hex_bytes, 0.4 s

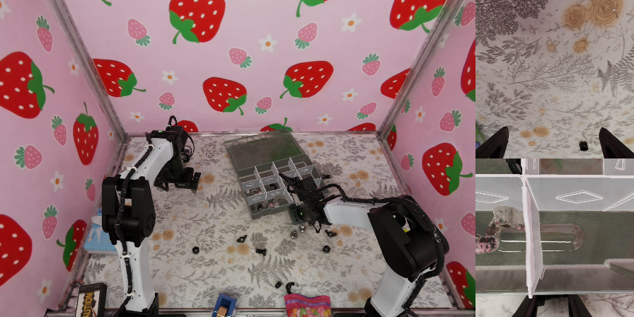R 195 880 477, -11 88 46, 96 -3 28, 32. L -212 798 525, 0 100 0, 99 0 -12, 95. Camera 900, -2 77 64, 100 2 0

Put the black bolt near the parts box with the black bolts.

A3F93E5CD8404C2813FFF800800800800800800000
